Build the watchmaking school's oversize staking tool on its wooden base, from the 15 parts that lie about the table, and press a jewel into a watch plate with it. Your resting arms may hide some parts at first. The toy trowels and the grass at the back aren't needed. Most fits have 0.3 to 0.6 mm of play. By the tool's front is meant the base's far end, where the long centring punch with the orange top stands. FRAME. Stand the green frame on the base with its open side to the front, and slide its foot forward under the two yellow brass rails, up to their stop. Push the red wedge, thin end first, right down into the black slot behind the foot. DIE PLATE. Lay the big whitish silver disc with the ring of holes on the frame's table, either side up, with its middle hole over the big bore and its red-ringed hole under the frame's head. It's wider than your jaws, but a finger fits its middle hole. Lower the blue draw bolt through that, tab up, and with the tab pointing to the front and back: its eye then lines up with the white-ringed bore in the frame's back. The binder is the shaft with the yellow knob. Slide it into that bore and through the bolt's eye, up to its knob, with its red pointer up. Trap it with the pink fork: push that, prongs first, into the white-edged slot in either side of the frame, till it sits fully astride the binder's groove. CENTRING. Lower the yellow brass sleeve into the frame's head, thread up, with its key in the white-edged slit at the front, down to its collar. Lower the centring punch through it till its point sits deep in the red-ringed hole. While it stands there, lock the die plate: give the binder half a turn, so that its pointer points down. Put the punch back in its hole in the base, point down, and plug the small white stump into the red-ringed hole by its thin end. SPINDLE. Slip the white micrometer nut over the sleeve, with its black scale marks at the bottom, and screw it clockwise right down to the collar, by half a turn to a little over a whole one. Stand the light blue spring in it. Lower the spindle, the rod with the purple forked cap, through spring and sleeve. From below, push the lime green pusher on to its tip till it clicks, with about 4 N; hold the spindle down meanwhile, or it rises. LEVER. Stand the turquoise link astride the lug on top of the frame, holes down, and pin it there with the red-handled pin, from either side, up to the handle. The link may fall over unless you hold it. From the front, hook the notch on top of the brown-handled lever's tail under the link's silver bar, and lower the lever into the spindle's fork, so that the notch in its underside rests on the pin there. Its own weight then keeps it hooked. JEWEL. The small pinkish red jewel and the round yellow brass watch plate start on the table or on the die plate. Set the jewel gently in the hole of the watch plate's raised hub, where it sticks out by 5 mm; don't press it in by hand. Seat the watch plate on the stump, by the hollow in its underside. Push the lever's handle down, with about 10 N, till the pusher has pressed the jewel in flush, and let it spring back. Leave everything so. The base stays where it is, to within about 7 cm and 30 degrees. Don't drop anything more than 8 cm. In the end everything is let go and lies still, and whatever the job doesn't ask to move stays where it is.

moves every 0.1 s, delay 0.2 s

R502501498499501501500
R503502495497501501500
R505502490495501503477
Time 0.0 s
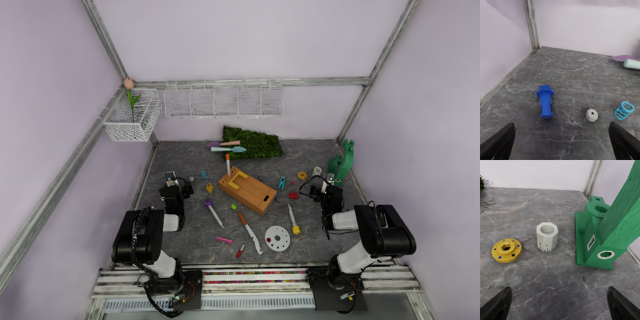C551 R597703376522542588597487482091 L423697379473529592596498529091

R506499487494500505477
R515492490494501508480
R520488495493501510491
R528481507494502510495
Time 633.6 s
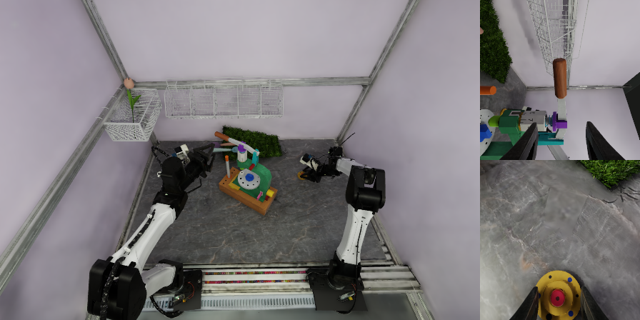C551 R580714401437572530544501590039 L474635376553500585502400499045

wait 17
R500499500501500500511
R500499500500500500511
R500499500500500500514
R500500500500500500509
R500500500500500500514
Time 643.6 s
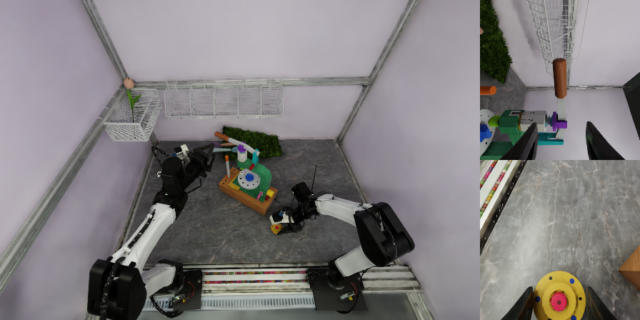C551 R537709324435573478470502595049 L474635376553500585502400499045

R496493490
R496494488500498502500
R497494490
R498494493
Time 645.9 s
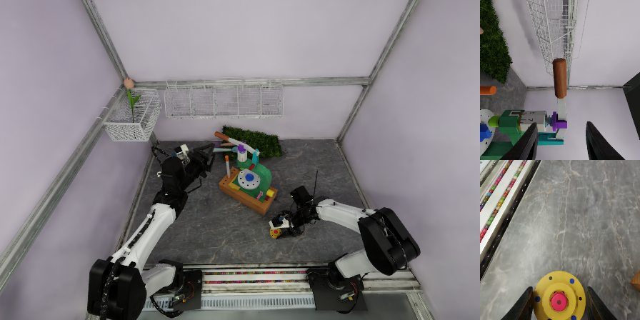C551 R535709320434571478468500595049 L474635376553500585502400499045

R498512506
R499511505
R499512504
R500512503500500499500
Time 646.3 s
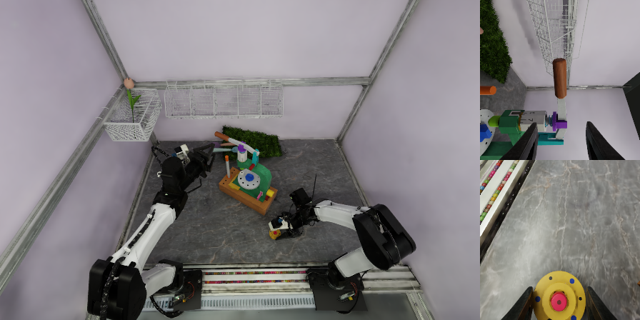C551 R535713321433571478468499595049 L474635376553500585502400499045

R501511504
R501510503
R501509503500500499500
R501507503
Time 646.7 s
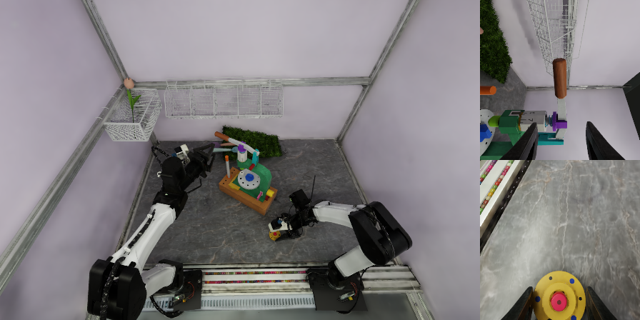C551 R535715320434571477468501595049 L474635376553500585502400499045

R500506504
R500504504
R500504504
R500504504
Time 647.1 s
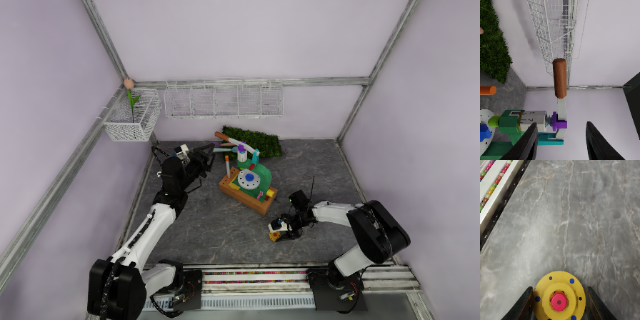C551 R536716320434572477468502595049 L474635376553500585502400499045

R500504504
R500502504
R501502503
R501502502
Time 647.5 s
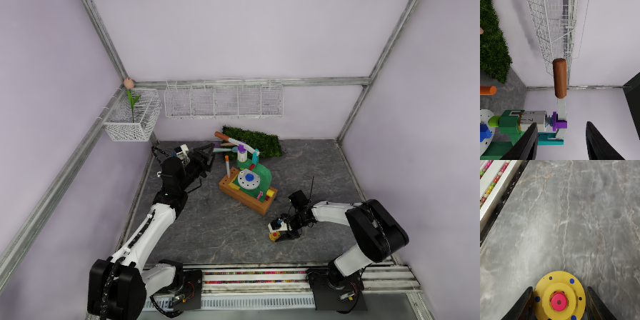C551 R535716320434571477468502595049 L474635376553500585502400499045

R501502502
R501502501
R501502502
R501502501
R501502502
R501502501
R501501501501501499527
R502501501501501499527
R502501501500501499517
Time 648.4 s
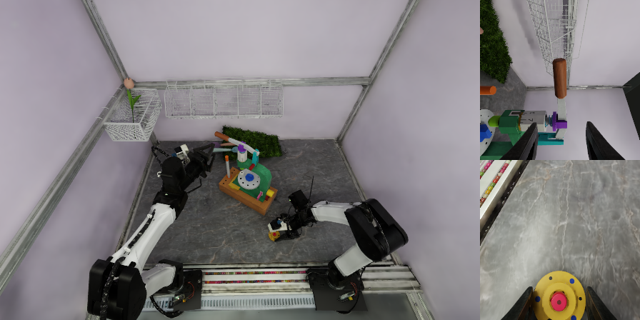C551 R535716321434571477468501595059 L474635376553500585502400499045

hold
R500499498
R500498498
R500498498
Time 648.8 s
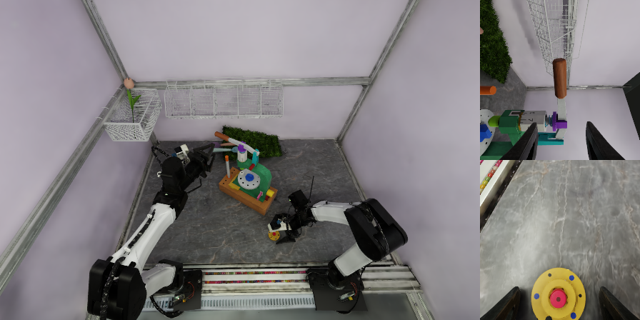C551 R536717321435572478468501595075 L474635376553500585502400499045

R500498498
R500498498
R499498498
R499498498
R499498498
R499498498
R499499498
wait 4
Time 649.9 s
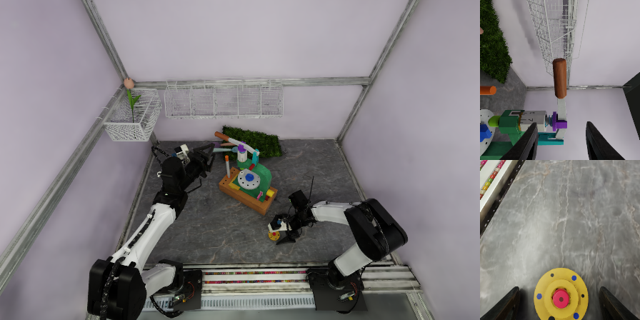C551 R536717320434572477468502595076 L474635376553500585502400499045

hold
R502498499500499500500 L504501497504501503500
R504497497 L508501493508502506500
R508493496499498500500 L515510486512504511500
R510490497498498500500 L520520480515505515500
R513488497498497500500 L523526476516506518505
R512486499499497500500 L522525476518506519505
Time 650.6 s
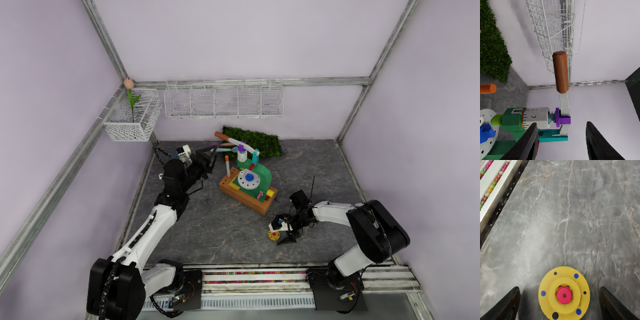C551 R538715319434571476469504595076 L479641372558500582512401492047

R509487500500497500500 L515514482516504515500
R514484502501497499500 L514514482516504514500
R520482504501498497500 L516516481517504515500
R519484505501499496500 L514515483514504512500
